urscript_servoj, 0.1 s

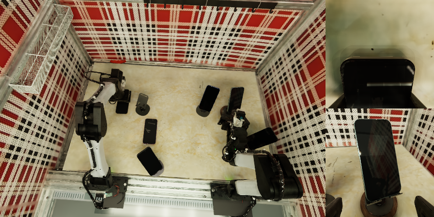R joints 5 90 14 65 17 0, 370 -320 110, 96 -21 -20, -20 -98 6, 94. L joints 0 128 97 -48 1 0, 472 303 16, 19 -2 -98, 0 -100 2, 71. Camera 5 40 915, 42 2 -91, 6 -100 1
servoj([0.0915, 1.5792, 0.2391, 1.1277, 0.2982, 0.0007]) # right
rq_move(0) # right
servoj([-0.0025, 2.2259, 1.6867, -0.8328, 0.0132, -0.0058]) # left
rq_move(62) # left

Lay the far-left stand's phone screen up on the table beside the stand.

servoj([-0.0053, 2.2191, 1.6776, -0.8602, -0.0047, -0.0128]) # left
rq_move(130) # left
